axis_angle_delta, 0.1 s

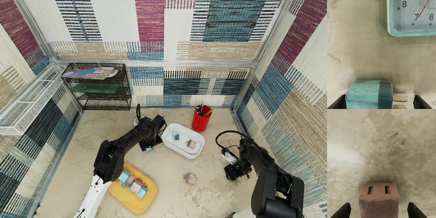R 244 -399 29, -1 0 -100, 37 -93 0, 67. L 421 46 22, 12 7 -99, 47 -88 -1, 80. Camera -44 -18 840, 69 -2 -73, -2 -100 1

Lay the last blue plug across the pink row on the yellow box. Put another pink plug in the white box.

right position: 0.0 0.0 0.0; gripper: 6.6
left position: -0.1 0.2 -0.2; rotation: 0.39 0.49 0.78 0.6; gripper: 8.0
